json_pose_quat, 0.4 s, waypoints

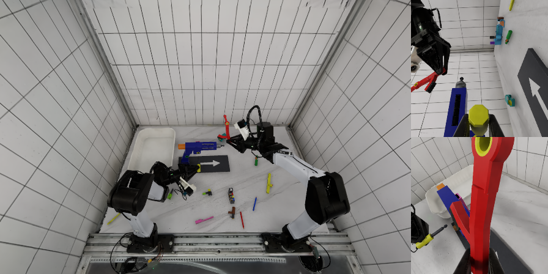R 408 -62 244, 42 83 -36, 81 -53 -27, 15. L 304 104 147, 39 -92 -4, 0 5 -100, 15. Camera -120 61 893, 65 0 -76, 0 -100 0
{"right": {"position": [0.408, -0.062, 0.244], "rotation": [0.365, -0.758, -0.322, -0.434], "gripper": 0.015}, "left": {"position": [0.304, 0.104, 0.147], "rotation": [0.142, -0.136, 0.710, -0.676], "gripper": 0.015}}

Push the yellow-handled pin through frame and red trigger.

{"right": {"position": [0.407, -0.062, 0.243], "rotation": [0.367, -0.757, -0.323, -0.433], "gripper": 0.000}, "left": {"position": [0.318, 0.106, 0.151], "rotation": [0.145, -0.130, 0.700, -0.687], "gripper": 0.000}}
